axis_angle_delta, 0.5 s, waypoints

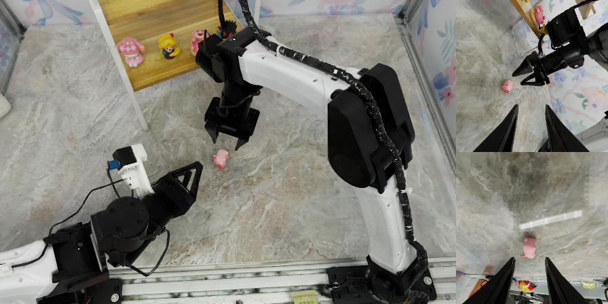R 305 -16 62, -19 17 -97, -35 -93 -9, 45. L 200 56 145, 79 -56 -26, -10 -54 83, 44. Camera -41 -4 701, 45 -2 -89, -5 -100 0

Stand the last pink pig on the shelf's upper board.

right position: 0.5 1.1 -2.4; rotation: 0.63 -0.67 -0.39 3.5; gripper: 4.5
left position: 0.0 0.0 0.0; rotation: 0.32 -0.17 0.93 0.1; gripper: 4.5
